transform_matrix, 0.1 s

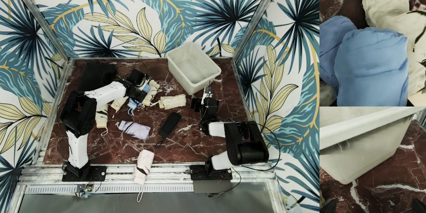R 377 -301 77, 89 -11 -44, -12 -99 2, 94. L 425 58 44, 40 -16 -90, -55 -83 -10, 57. Camera -98 -43 881, 47 -2 -88, -1 -100 1
right matrix: 0.442 -0.115 0.889 0.377 -0.033 -0.993 -0.112 -0.301 0.896 0.020 -0.443 0.077; gripper: 0.094
left matrix: 0.730 -0.552 0.403 0.425 -0.540 -0.827 -0.155 0.058 0.419 -0.105 -0.902 0.044; gripper: 0.057

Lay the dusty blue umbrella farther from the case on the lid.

right matrix: 0.442 -0.116 0.890 0.377 -0.034 -0.993 -0.112 -0.301 0.896 0.020 -0.443 0.077
left matrix: 0.748 -0.528 0.403 0.424 -0.519 -0.843 -0.141 0.065 0.414 -0.104 -0.904 0.092; gripper: 0.017
